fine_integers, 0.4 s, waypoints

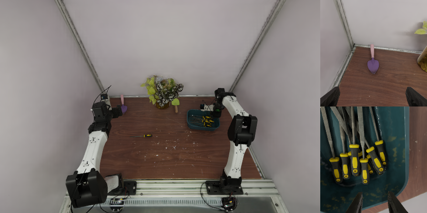R 461 -344 95, 16 -4 -99, 91 -37 16, 38. L 400 365 275, 89 13 -44, 14 -99 0, 93. Camera -126 50 897, 65 1 -76, 0 -100 -2
46054,-34373,9456,24979,16840,1584,3765,40047,36531,27514,-25960,-1915,-16256,9260

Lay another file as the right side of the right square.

45450,-35170,9256,25261,17080,1504,3816,40094,36469,27473,-25987,-1882,-16250,9260
